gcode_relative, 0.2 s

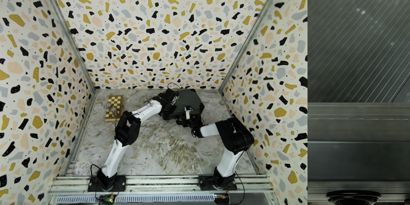R 425 -192 39, 79 14 -60, 18 -98 1, 45. L 457 -77 118, 47 -38 -79, -64 -77 0, 0. Camera -136 69 877, 65 -2 -76, -1 -100 2

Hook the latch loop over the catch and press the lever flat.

T1 G91 G1 X-34.6 Y-9.1 Z15.1 A1.0 B-4.9 C-0.2 S45.5
